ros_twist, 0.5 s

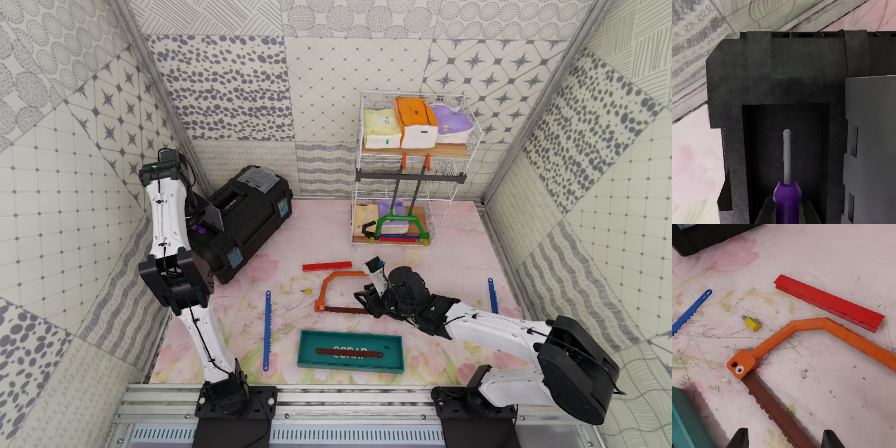R 254 -24 128, 49 64 -59, 65 -72 -25, 41. L 418 474 230, 18 21 -96, 86 -51 5, 13. Camera -119 62 894, 63 -1 -78, 0 -100 1

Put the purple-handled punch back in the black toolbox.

right_twist: {linear: {x: -0.004, y: -0.005, z: -0.032}, angular: {x: -0.32, y: -0.09, z: 0.61}}
right_gripper: {position: 0.042}
left_twist: {linear: {x: -0.001, y: 0.001, z: 0.000}, angular: {x: -0.01, y: 0.01, z: 0.00}}
left_gripper: {position: 0.000}
